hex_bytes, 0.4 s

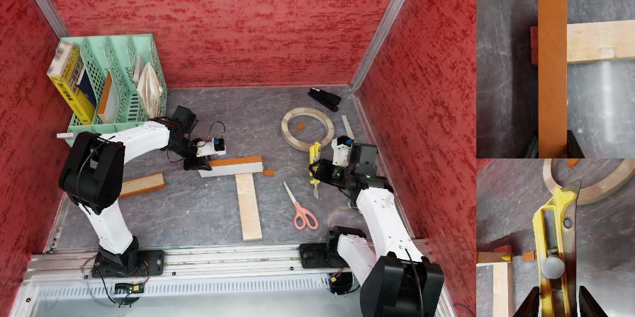R 261 730 421, -34 71 61, 89 46 -5, 34. L -92 775 462, 53 85 2, 4 -1 -100, 22. Camera 848, 1 85 53, 100 -1 0

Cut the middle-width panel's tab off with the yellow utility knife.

6DE9B06EC5296AC658FFF800800800800800800FFF
